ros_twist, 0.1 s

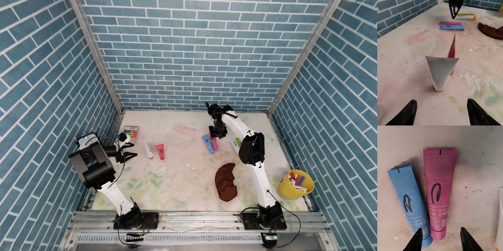R 450 -115 67, 2 -1 -100, 10 -99 2, 46. L 310 356 143, 37 -81 -46, -90 -44 4, 63. Camera -143 85 893, 64 -2 -77, 0 -100 3

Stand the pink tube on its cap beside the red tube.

right_twist: {linear: {x: 0.009, y: 0.000, z: -0.015}, angular: {x: -0.01, y: 0.01, z: -0.02}}
right_gripper: {position: 0.045}
left_twist: {linear: {x: 0.000, y: 0.000, z: 0.000}, angular: {x: 0.00, y: 0.00, z: 0.00}}
left_gripper: {position: 0.063}
